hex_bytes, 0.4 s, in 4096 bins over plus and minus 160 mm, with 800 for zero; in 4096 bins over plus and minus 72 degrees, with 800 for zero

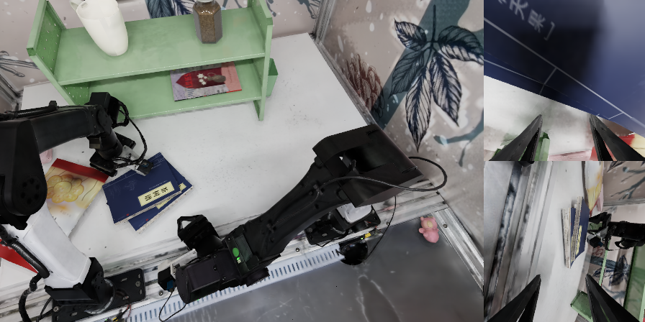R -123 638 172, -61 56 56, -35 -83 44, 62. L -357 696 387, -14 98 10, -38 4 -92, 69. Camera 714, 0 87 49, 100 0 0

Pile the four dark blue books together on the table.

8026388E97FB80E7D75298187F17FA80680180A429
